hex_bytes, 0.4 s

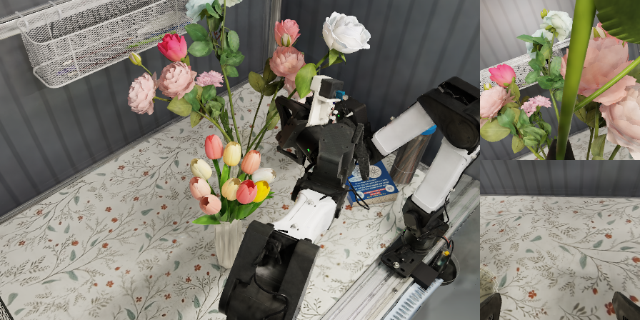R 134 782 822, -82 37 43, 51 14 85, 93. L 86 531 664, -51 -17 84, 77 35 54, 1. Camera 891, 0 72 69, 100 0 0

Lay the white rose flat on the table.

800800800800800800000AEB6E680B8218267E7FFF
